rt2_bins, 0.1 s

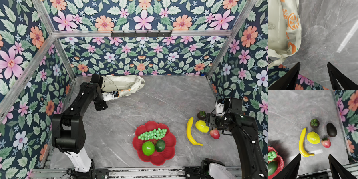R 226 -365 174, 44 -11 -89, -26 -97 0, 69. L 383 262 132, 27 -6 -96, -92 -32 -23, 70. Camera -115 69 882, 63 -1 -78, -2 -100 0

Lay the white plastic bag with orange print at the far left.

0 128 128 128 128 128 128 68 119 130 132 121 117 144 66
